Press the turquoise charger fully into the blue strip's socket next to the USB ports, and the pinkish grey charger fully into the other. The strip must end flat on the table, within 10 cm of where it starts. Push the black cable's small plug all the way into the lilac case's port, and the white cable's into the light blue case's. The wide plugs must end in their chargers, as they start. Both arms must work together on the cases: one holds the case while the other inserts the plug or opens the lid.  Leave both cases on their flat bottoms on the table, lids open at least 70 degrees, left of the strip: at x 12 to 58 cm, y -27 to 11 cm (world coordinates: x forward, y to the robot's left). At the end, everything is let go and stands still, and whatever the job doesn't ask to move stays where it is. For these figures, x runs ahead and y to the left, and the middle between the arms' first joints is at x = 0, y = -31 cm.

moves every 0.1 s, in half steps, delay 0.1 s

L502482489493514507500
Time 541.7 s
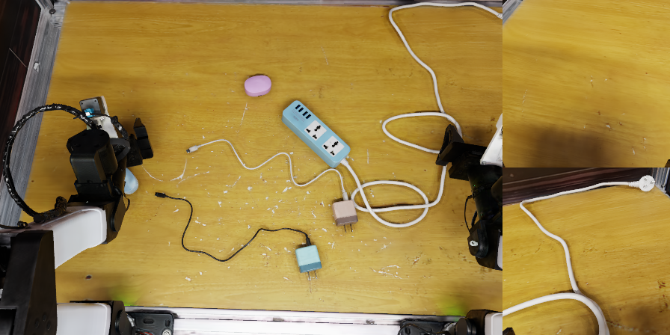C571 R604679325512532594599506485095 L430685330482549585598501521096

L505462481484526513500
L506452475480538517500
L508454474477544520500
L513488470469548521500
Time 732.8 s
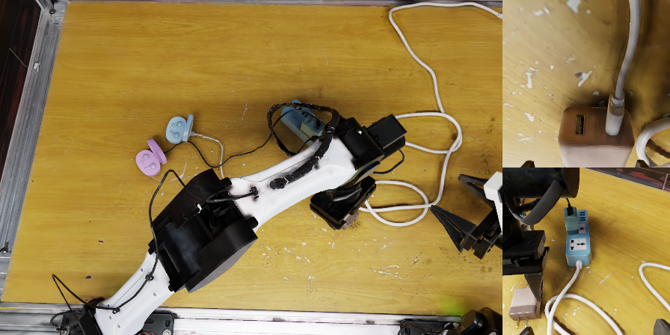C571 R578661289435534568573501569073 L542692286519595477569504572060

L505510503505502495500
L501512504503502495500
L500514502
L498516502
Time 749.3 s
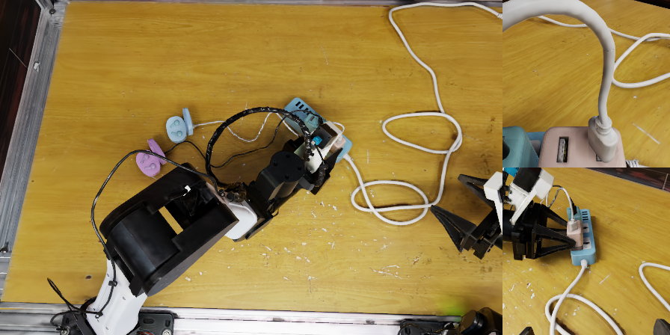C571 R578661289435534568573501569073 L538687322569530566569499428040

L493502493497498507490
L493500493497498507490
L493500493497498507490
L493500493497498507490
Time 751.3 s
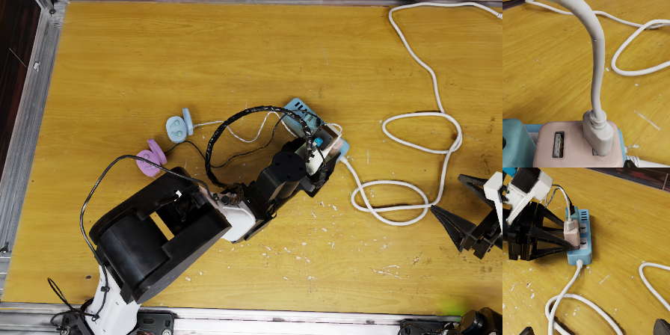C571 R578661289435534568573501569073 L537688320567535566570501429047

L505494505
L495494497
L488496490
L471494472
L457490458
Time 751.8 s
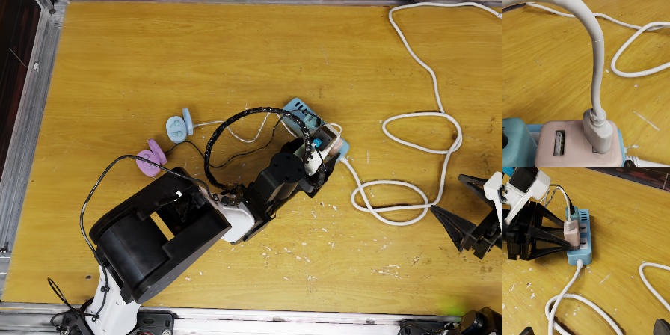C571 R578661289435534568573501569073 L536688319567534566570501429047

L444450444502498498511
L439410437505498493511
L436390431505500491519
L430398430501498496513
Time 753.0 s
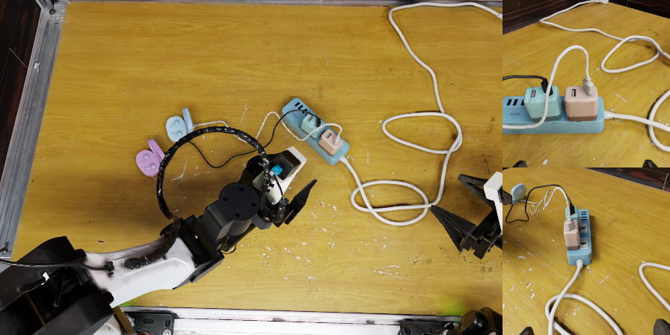C571 R578661289435534568573501569073 L519670303568532566570501428069

L500506498
hold
hold
hold
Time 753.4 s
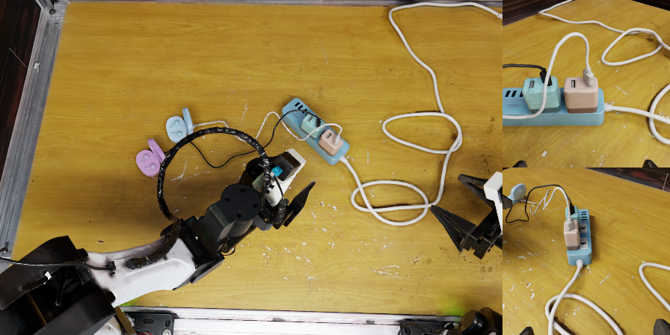C571 R578661289435534568573501569073 L519672302567534566570501428069

hold
hold
hold
hold
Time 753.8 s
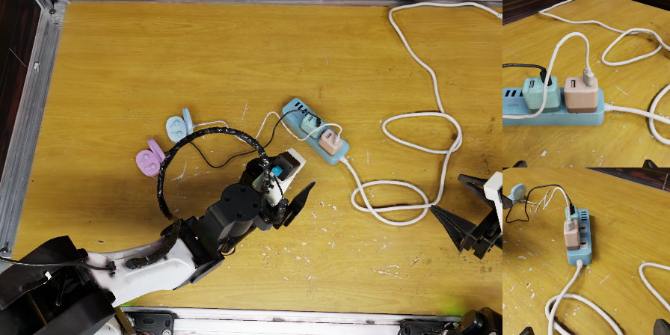C571 R578661289435534568573501569073 L519672302567534566570500429069

hold
hold
hold
hold
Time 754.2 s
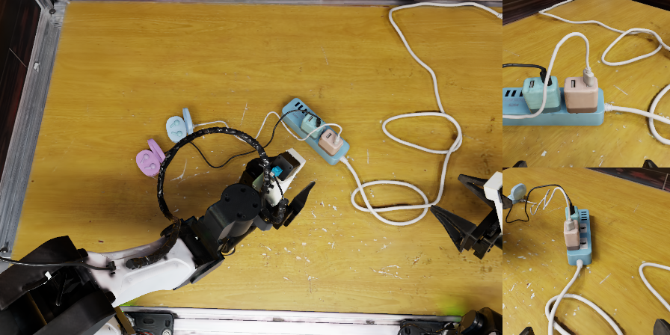C571 R578661289435534568573501569073 L519672302567534566570500429069

hold
hold
hold
hold
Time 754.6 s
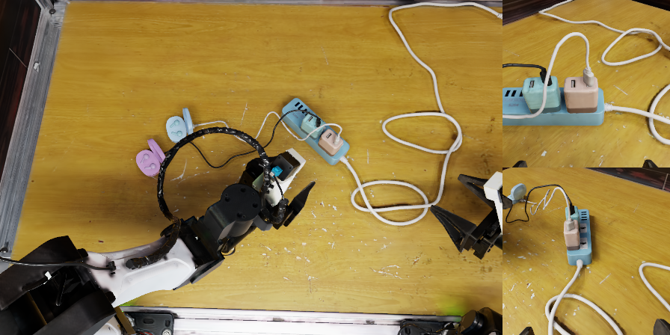C571 R578661289435534568573501569073 L519672302567534566570500429069

done
